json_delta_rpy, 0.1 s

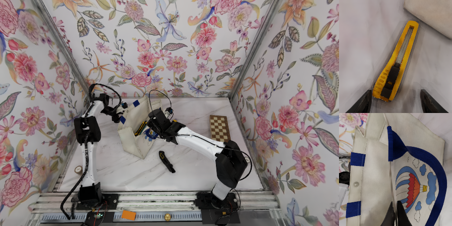R 352 32 209, 70 41 -58, -22 -65 -73, 6. L 538 264 23, 18 -62 -77, -96 -26 -2, 70. Camera -138 -58 873, 64 -1 -77, -1 -100 0

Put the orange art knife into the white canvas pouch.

{"right": {"grip": 0.00}, "left": {"position": {"x": 1.8, "y": -2.2, "z": -4.1}, "rotation": {"roll": 0.0, "pitch": -0.3, "yaw": -0.1}}}
